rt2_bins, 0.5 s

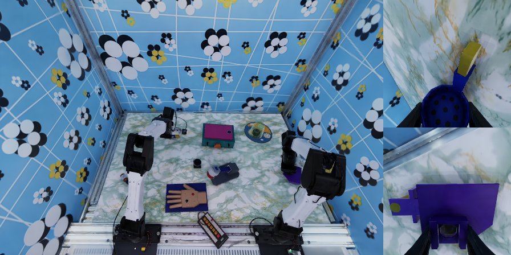R 294 -448 35, -10 -37 -93, -92 38 -5, 44. L 542 222 40, 48 8 -87, -87 10 -48, 55. Camera -119 67 883, 64 0 -77, 1 -100 0

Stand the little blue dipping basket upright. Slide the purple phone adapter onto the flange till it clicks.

0 126 140 160 128 122 154 153 121 140 147 105 124 144 120
